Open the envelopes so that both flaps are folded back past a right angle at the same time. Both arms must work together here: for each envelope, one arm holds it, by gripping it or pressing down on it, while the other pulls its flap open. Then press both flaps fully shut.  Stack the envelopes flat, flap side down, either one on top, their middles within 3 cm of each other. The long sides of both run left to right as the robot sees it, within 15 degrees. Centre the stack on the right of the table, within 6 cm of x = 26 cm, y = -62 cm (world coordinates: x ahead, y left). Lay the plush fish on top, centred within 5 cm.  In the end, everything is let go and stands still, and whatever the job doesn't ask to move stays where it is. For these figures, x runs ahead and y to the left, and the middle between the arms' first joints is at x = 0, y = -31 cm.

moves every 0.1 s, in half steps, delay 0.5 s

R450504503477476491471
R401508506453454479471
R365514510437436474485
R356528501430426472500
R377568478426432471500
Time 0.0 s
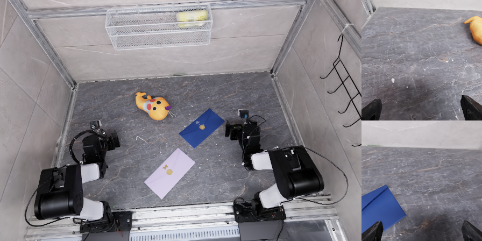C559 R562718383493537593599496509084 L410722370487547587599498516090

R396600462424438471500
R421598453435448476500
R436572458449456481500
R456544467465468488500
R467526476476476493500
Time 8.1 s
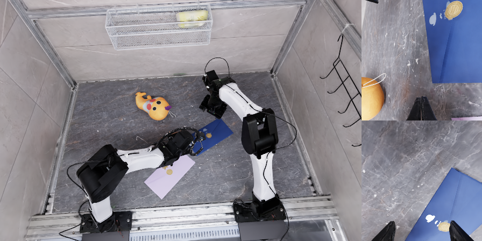C559 R534724394497600505574506433062 L510726364522569568523565427000

R512520497494508496500 L508510502501510516500
R510518497496504496500 L502508502501504512500
R510516499 L502504504502502508500
R510512499 L502502504
R508510500 L502502504
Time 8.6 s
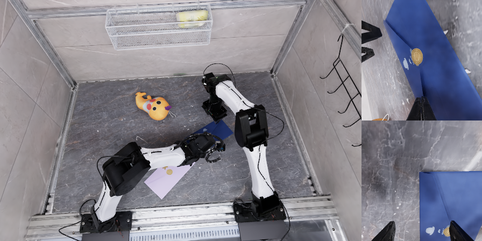C559 R537730392502600495555495416062 L522729363523571566498568427000

R508510500 L502502504
R508510500 L502502504
R506508500
R504506500
hold
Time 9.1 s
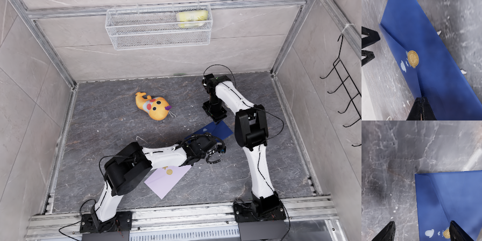C559 R537731392502600494553494416062 L522730363522572566493568427000

hold
hold
hold
R500502494500496500500 L510506497
R503504488 L518512495498504498500
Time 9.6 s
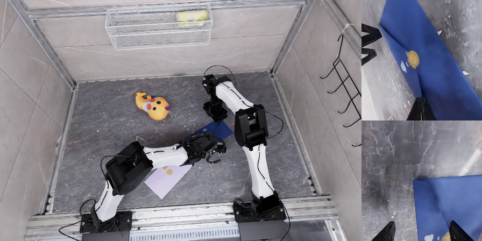C559 R539732392503600493553492415062 L522730364521572566492569428000

R505504484500494500500 L527516492
R503494486504492502500 L529518492498506498500
R498488498508492504500 L522518493
R496486506510494505500 L514516497
R496492506508496504500 L508520498
R496498506506496504500 L506522500
R496504506506496502500 L504528496
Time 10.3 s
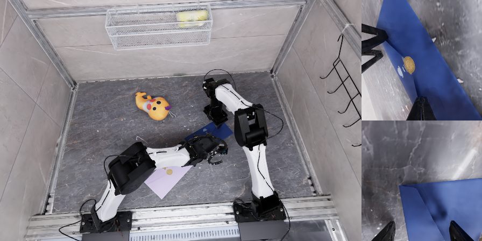C559 R540737388505599489553488416062 L525732363521573565490568427000

R496510506506498502500 L500532494
R496510506506498502500 L497526492
R496510506 L495522492
R496510506 L495518492
R496510506 L495518492
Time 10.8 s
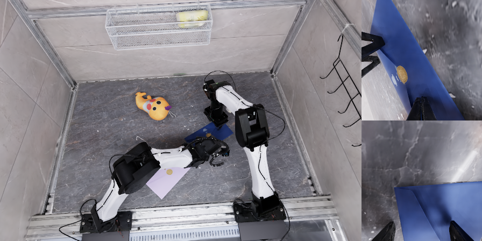C559 R540737388505599491555490417062 L527736363522572566490569428000

R496510506 L495518490
R496510506 L493518490
R496510506 L493518490
R496510506 L493516492
R496510506 L493516492494500504500
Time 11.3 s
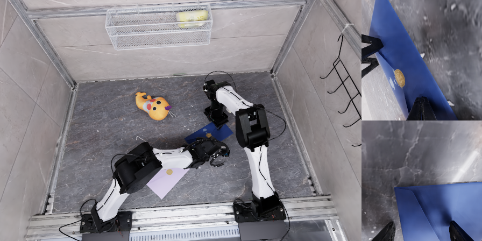C559 R540738388504600492555491417062 L527737363523571566491569428000

R496510506 L491516491494500506500
R496510506 L491516491494500506500
R496510506 L491516491494500506500
R496510506 L493514492494500504500
R496510506 L493514492496500504500
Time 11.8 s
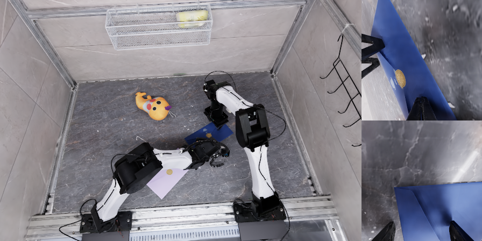C559 R540738388504600492555491417062 L528737363524570567492571430000

R496510506 L495512492
R496510506 L495512492
R496510506 L494512494
R496510506 L494512494
R496510506 L494512494
R496510506 L494512494
R496510506 L494512494
R496510506 L494512494
R496510506 L494512494
R496510506 L494512494
R496510506 L494512494
R496510506 L494510494
R496510506 L494510494
R496510506 L494510494
R496508506504498502466 L494514494
R496506506504498502466 L494518494
R498504500500498502481 L494518494
R498502496498498500492 L494518494
R498502496498498500492 L494518494
R498500496498498500492 L494518494
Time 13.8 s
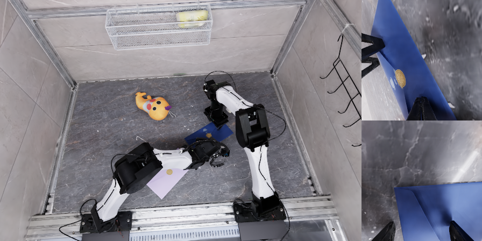C559 R540738389504600493555492417047 L528737363524570567493570429000

R498490498 L494518494
R498480498496498498490 L494518494
R498470498492498496490 L494518494
R498462498486498493490 L494518494
R498456498483498489490 L494518494
R498454498481498487490 L494518494
R498458498489498489490 L494518494
R502466500497498492490 L494518494
